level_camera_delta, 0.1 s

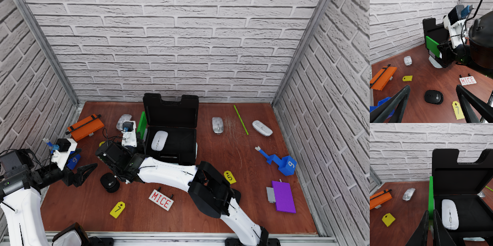R -181 674 486, 9 25 96, 100 -1 -9, 10. L -334 637 357, 57 41 71, 78 1 -63, 90. Camera 881, 1 77 63, 100 -2 0

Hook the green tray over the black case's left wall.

R500497498500499501490 L500500500500500500501
